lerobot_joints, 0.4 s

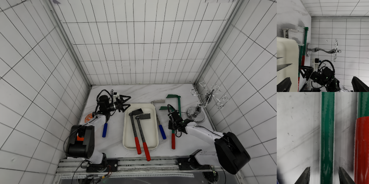R joints 28 77 35 -27 15 35, 259 -219 34, 42 -7 -90, -18 -98 -1, 41. L joints -5 90 45 31 60 -77, 372 125 215, 40 -91 -11, 3 -11 99, 91. Camera -106 59 896, 64 -1 -77, -2 -100 -1
{"right_j1.pos": 27.5, "right_j2.pos": 77.3, "right_j3.pos": 35.2, "right_j4.pos": -26.6, "right_j5.pos": 14.5, "right_j6.pos": 35.4, "right_grip.pos": 44, "left_j1.pos": -5.1, "left_j2.pos": 89.7, "left_j3.pos": 44.8, "left_j4.pos": 31.2, "left_j5.pos": 60.4, "left_j6.pos": -77.4, "left_grip.pos": 98}

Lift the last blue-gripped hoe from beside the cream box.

{"right_j1.pos": 27.0, "right_j2.pos": 70.6, "right_j3.pos": 46.7, "right_j4.pos": -33.8, "right_j5.pos": 3.6, "right_j6.pos": 25.9, "right_grip.pos": 46, "left_j1.pos": -5.1, "left_j2.pos": 89.7, "left_j3.pos": 44.8, "left_j4.pos": 31.2, "left_j5.pos": 60.4, "left_j6.pos": -77.4, "left_grip.pos": 100}
